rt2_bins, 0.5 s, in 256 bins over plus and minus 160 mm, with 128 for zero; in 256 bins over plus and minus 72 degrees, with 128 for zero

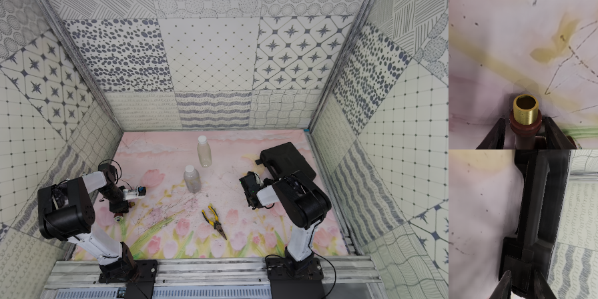R 338 -293 45, 60 -68 -43, 28 -32 90, 22. L 256 398 15, 0 0 -100, -93 -36 0, 41. Camera -129 -58 879, 63 0 -77, -1 -100 -1

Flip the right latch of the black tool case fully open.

0 128 129 122 128 128 128 190 128 128 128 128 128 128 136
